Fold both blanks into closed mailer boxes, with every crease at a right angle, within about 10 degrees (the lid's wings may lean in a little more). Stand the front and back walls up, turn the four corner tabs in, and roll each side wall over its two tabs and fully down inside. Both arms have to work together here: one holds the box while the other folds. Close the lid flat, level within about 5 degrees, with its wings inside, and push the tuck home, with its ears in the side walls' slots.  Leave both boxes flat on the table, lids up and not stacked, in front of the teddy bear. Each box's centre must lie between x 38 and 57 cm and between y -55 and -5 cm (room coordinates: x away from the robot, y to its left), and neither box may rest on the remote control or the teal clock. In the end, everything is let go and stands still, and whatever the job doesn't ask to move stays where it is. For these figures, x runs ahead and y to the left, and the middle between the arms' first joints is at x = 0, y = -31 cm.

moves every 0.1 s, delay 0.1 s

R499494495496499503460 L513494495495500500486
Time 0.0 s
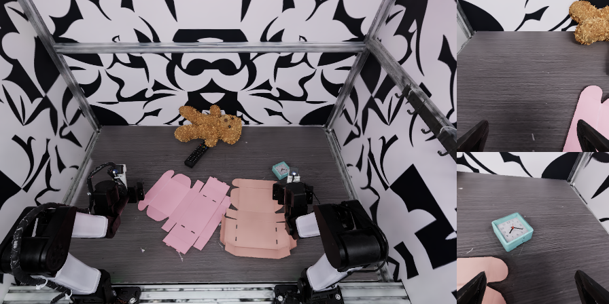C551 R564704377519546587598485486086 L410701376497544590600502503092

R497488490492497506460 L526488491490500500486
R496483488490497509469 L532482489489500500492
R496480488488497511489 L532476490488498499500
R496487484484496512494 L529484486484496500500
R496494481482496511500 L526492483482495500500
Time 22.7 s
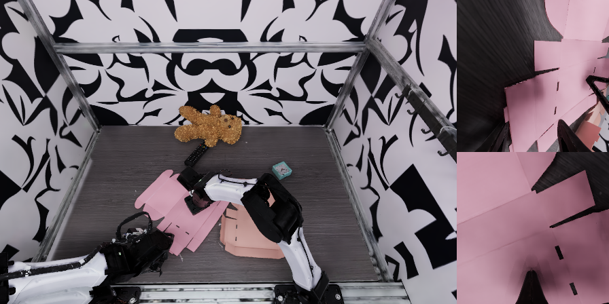C551 R474719360481595524582502558000 L453715323525578557543438566051

R505509496499500497500 L509484504500503498500
R505509496499500497500 L511485505497502500489
R506509496499500497500 L510489505494502502489
R505509496499500497500 L510493505492502503494
R505509496499500497500 L509496503490503504500
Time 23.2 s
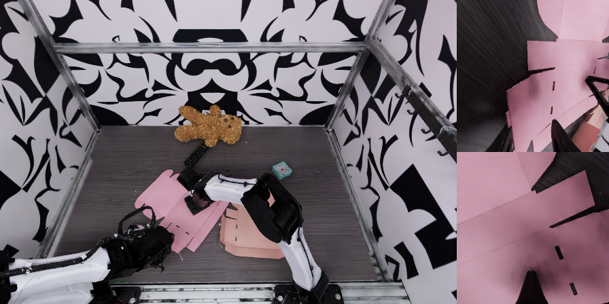C551 R474719360481595524582502558000 L454713325522582553544443569041

R505509496499500497500 L506499498493503502469
R506509496499500497500 L505501495495503500469
R506509496499500497500 L502503493498503499484
R505508496499500497500 L501504493499503499500
R505509496499500497500 L501504493
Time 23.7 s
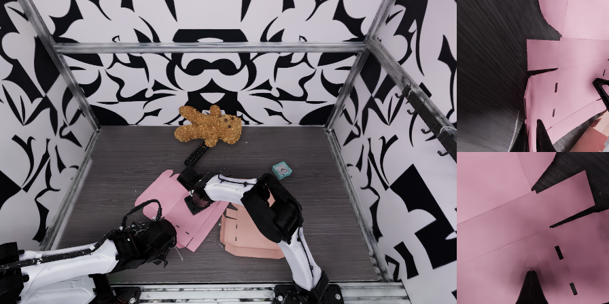C551 R474719360481595524582502558000 L454714325520585548546449572010

R505509496499500497500 L500505493
R505509496499500497500 L502504494500502498500
R505508496499500497500 L503503495500502497500
R505509496499500497500 L503501496500502497491
R505508496498500497500 L504500497500501498491
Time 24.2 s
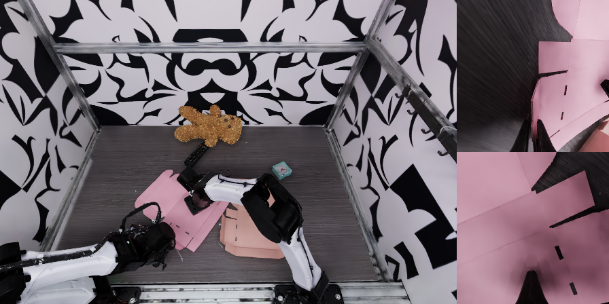C551 R474719360481595525582501558000 L453715324520585549547448572003

R505508496498500498500 L502500495
R505508496498500498500 L501502494
R505509496498500498500 L501502494
R505508496498500498500 L501502494
R505508496498500498500 L501502494
R505508496498500498500 L501502494
R505508496498500498500 L501502494
R505508496498500498500 L501502494
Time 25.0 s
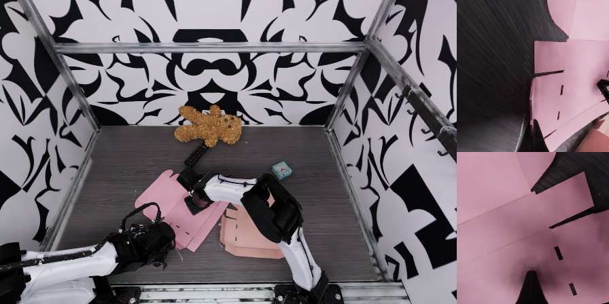C551 R474719360481595525582501558000 L454715324520585549546447572001

R505508496498500498500 L501501495498502499500
R505508496498500498500 L501501495498503500500
R505508496498500498500 L501501495498503500500
R505508496498500498500 L500502495498502500500
R505508496498500498500 L500502495498502500500
R505508496498500498500 L500501495498503500500
R505509496498500498500 L501501495498503500500
R505508496498500498500 L501502495498503500500
R505508496498500498500 L500502495498502500500
R505508496498500498500 L500502495498502500500
R505508496498500498500 L500501495498503500500
R505508496498500498500 L501502495498503500500
R505508496498500498500 L501502495498503500500
R505508496498500498500 L500502495498502500500
R505508496498500498500 L500502495498502500500
R505508496498500498500 L500502495498503500500
R505508496498500498500 L501502495498503500500
R505508496498500498500 L501502495498503500500
R505509496498500498500 L500502495498502500500
R505509496498500498500 L500501495498502500500
R505508496498500498500 L500501495498502500500
R505508496498500498500 L501501495498503500500
R505508496498500498500 L501501495498503500500
R505493496498500498500 L501501495498503500500
R505478496498500498500 L500502495498503500500
R505474496498500498500 L500501495498503500500
R516466494498503500540 L500501496
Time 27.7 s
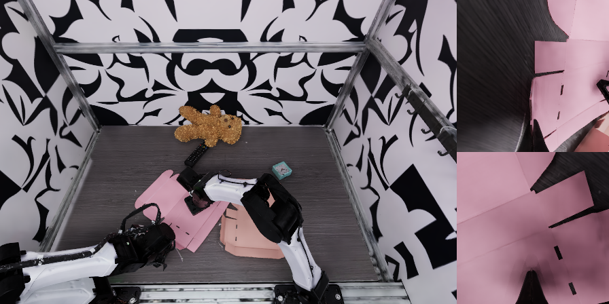C551 R475719359484596522582500558000 L454715324521585549546447571001

R524458495500506504540 L500501497
R529451495502508507530 L500501498
R533449496502511509506 L488501498499504500500
R534453497501512510500 L475501499499507500500
R533459495500512510500 L467502500499509500500
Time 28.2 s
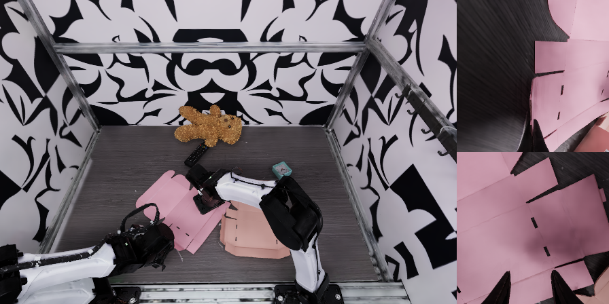C551 R487708356483596524586502552044 L452715323524584548547447570001

R533461493499511510500 L463503501499512502500
R533461492499511510500 L466503500499515503500
R532461492500511510500 L468502499499517503500
R536468491500511509500 L470503497498519503500
R539476490499511509500 L471502497499520502500
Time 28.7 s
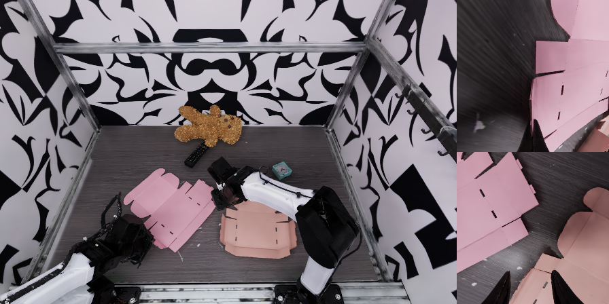C551 R501697354479594527591509540044 L436715325527585546552447567001

R541482490499511509500 L474500499500521501500
R541484491499511509500 L475500500501522501500
R539483492500510510500 L475499501501523501500
R537483492500509510500 L474499502501522502500
R538484492501509510500 L472499503501521503500
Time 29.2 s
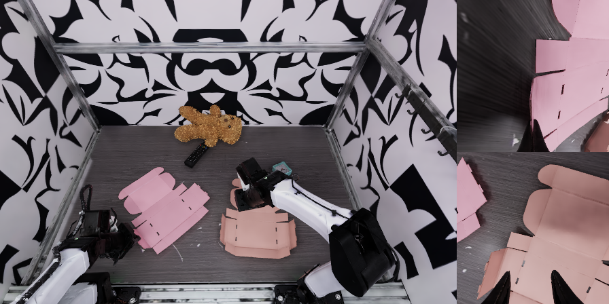C551 R519695351477593529596516524044 L424715327537584539561446558001

R538485491501508510500 L471499505502521503500
R537486490500507509500 L470499506502520504500
R536485490500506509500 L469499508503520504500
R536486489501506509500 L468500508503519505500
R535487488501505509500 L466501508503518506500
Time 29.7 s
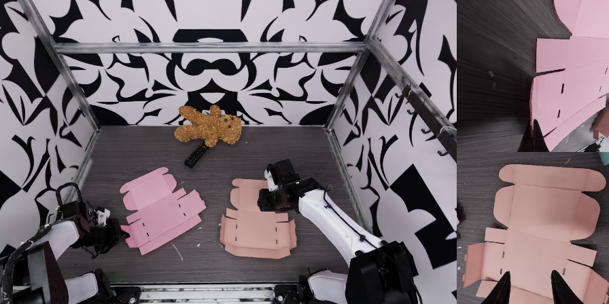C551 R537692349475591532597524509044 L414715329547583530570445544001

R535488487501505509500 L466501510502518506500
R535487488501504509500 L466501511502518506500
R533489487500504509500 L467500511502518505500
R518490489501500508500 L465500513502520505500
R502492492501496506500 L464500514501522504500
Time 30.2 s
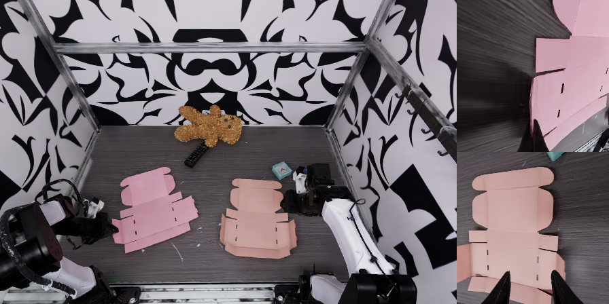C551 R555690346473590535595530495044 L403716334550584522579446528001

R493492494502495505500 L464500516501525503500
R492492496502496504500 L466499515501526502500
R493492497502497504500 L477499507500519501500
R494492498503497503500 L487499499500512501500
R494492498503498503500 L494500494500506501530
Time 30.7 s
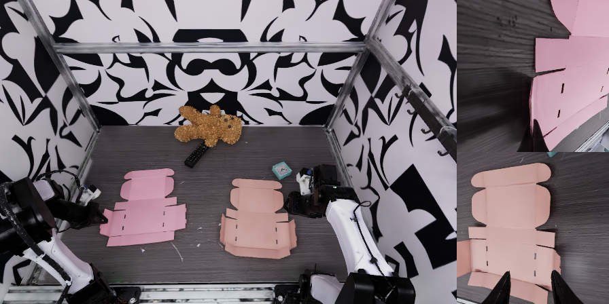C551 R555690345471590534595532498044 L393716341553584511584446507001

R494492499503498503500 L495500494499504501530
R495491499503498503500 L495500495499502501520
R495491499503499503500 L495499496
R495491499503499503500 L496499496
R495491499503499503500 L496499496
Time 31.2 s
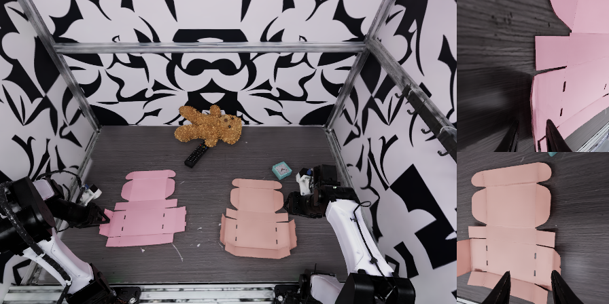C551 R555690345471590534595531498044 L392716341552585510585448503030

R495492499502499503500 L489487495
R495492499502499504500 L481475494
R495493499502499503500 L475464493
R496493500502499503500 L474459492
R496493500502499503500 L498461490499501500526
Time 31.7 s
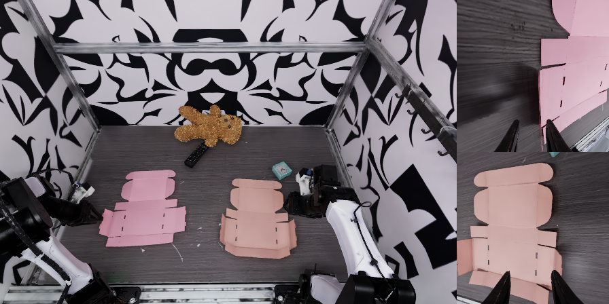C551 R554689345470589534595532498044 L385708341551585511585448504036

R496493500502499502500 L520464490499501500526
R496494500502499502500 L533466490500501501514
R496494500502499502500 L542473491500499501500
R497494500 L544481492500497500500
R497494500 L541486494501495500500
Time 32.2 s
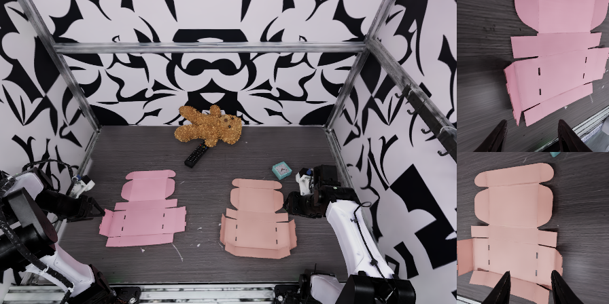C551 R554689345470589534595533499044 L396699338548587510587452498055

R497494500 L539490498503494500500
R497494500502499502500 L539493501504493501500
R497494500 L539495502504494501500
R498496500 L539495504505493501500
R498497500 L539495505505493501500
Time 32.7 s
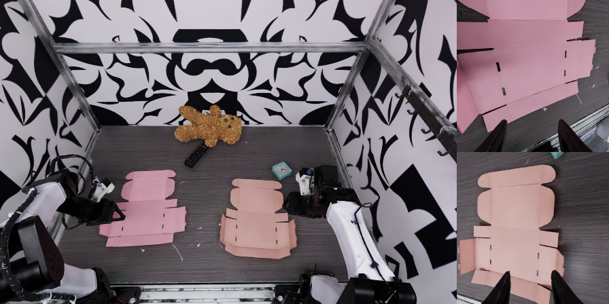C551 R553689345469588535594533499044 L414697335545588512589455496055

R498497500 L537495506505492501500
R498497500 L537495506505492501500
R499497500 L536496507505491502500
R499497500 L534497507505491502500
R499497500 L534497508506490503500
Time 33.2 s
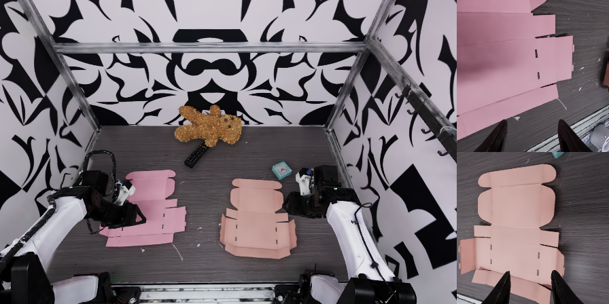C551 R553689345469588535594534499044 L432697333544588515590456493055

R499497501 L534497510506490503500
R499497501 L534496511507490503500
R498497501 L534495513508489503500
R498497501 L535495514508489503500
R499497501 L535494514509489502500
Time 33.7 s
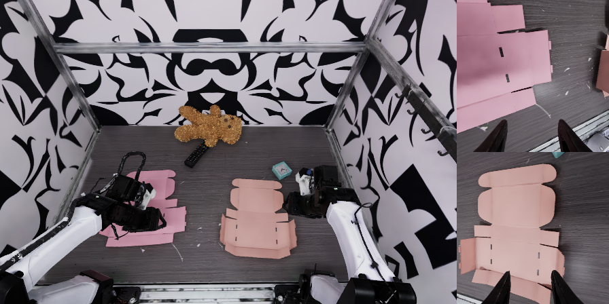C551 R553689344469588535594534499044 L450698330539590518592462491055

R499497501 L536494515509489502500
R499497501 L539493517509489502500
R499497501 L539491518509489501500
R499497501 L543487522511489499500
R499497501 L546484523512489498500
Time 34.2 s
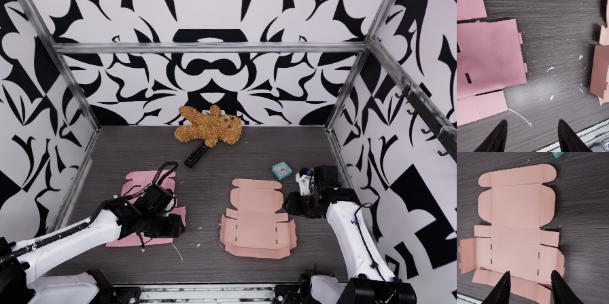C551 R553689344469588535594534499044 L463700328533592521594468491055

R499497501 L546485522512490498500
R499497501 L546489521511491498500
R499497501 L545492522511491498500
R499497501 L544493522510491498500
R499497501 L534491521510492497500
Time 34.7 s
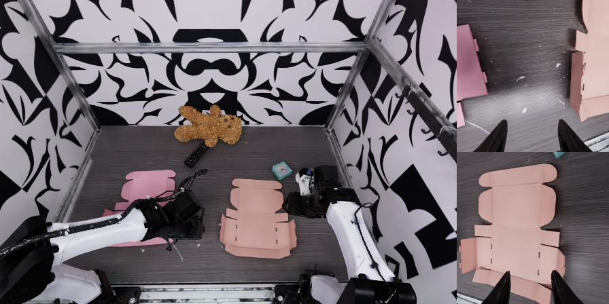C551 R553689344468588535594534500044 L480702329528592527596473491055

R499497501 L529489520509493496500
R499497501 L526489519509493496500
R500497501 L527490518508494496500
R500497501 L526491517508495496500
R500497501 L522490516507495496500
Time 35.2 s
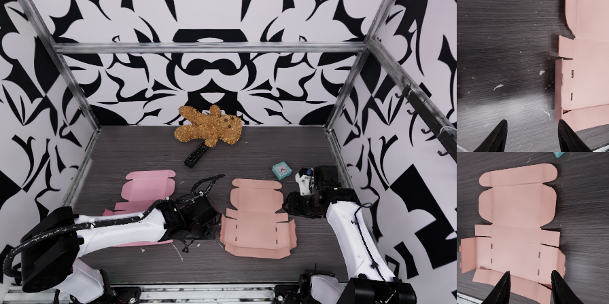C551 R553689344468588535594534500044 L488703330527591531596474492055

R500497501 L520489516507495496500
R500497501 L519489516507495496500
R500497501 L518489516507495497500
R500497501 L518490515506495497500
R500497501 L517490515506496497500
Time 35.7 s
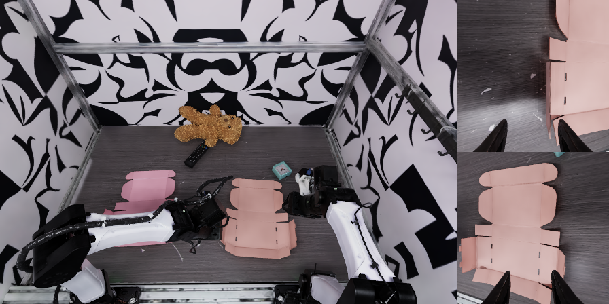C551 R553689344468588535594534500044 L492704331526591533597475492055

R500497502 L513490514506496496500
R500498502 L509490513505496497500
R500498502 L508489514505496496500
R500498502 L508489513505496496500
R500498502 L508489513505496496500
R500498502 L508489513505496496500
R500498502 L508489513505496496500
R500498502 L508489513505496496500
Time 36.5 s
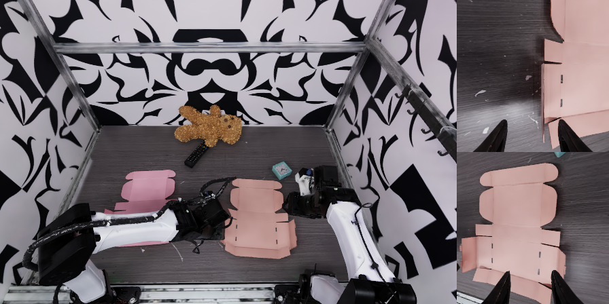C551 R553688344468588535594534500044 L493703331526590534596475493055

R500498502 L508490512505497497500
L506493509504498498500
L503497506
L501500503
L501501502
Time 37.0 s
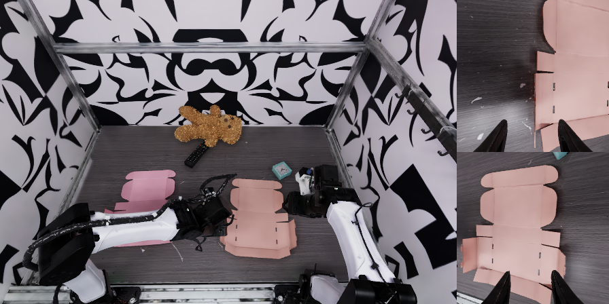C551 R553688345468588535594534500044 L495701334527588538596473494055

L501500502
L501500502
L501500502
L501500502
L501500502
L501500502
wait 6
L501500500500500503500
L503500500500500506500
L503508500500500506490
